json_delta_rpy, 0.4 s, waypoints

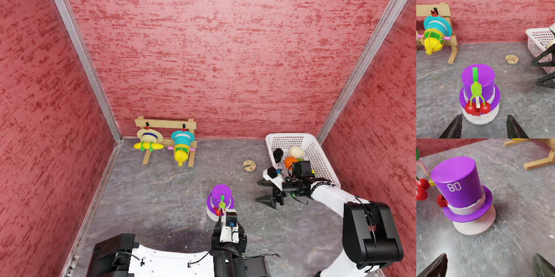R 339 -145 132, 17 88 -44, 96 -25 -12, 78. L 184 1 214, 96 -4 -28, -4 -100 0, 40. Camera -97 72 888, 69 0 -72, 1 -100 2

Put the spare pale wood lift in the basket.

{"right": {"position": {"x": 44.5, "y": -2.0, "z": 11.0}, "rotation": {"roll": -5.7, "pitch": 4.4, "yaw": -22.2}, "grip": 0.85}, "left": {"position": {"x": -2.5, "y": 12.7, "z": -4.2}, "rotation": {"roll": 2.3, "pitch": 0.2, "yaw": 1.2}}}
